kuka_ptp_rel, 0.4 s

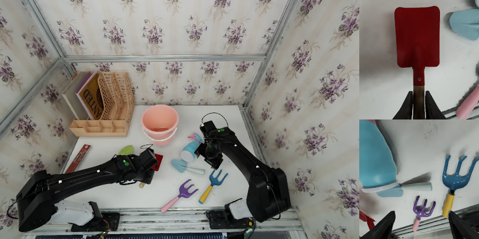R joints 19 83 64 -66 -7 58, 234 -198 129, 5 14 -99, -62 -77 -14, 76. L joints -54 80 50 -43 -8 -34, 186 86 88, 30 -15 -94, -33 -94 4, 17. Camera -128 -61 875, 65 -2 -76, -2 -100 1

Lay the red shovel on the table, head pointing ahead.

R: PTP_REL {A1 -3.14, A2 7.92, A3 6.27, A4 3.19, A5 -3.59, A6 -3.42}
R: GRIP(84.3)
L: PTP_REL {A1 -4.38, A2 11.53, A3 9.64, A4 -1.88, A5 -3.39, A6 -14.40}
L: GRIP(0.0)
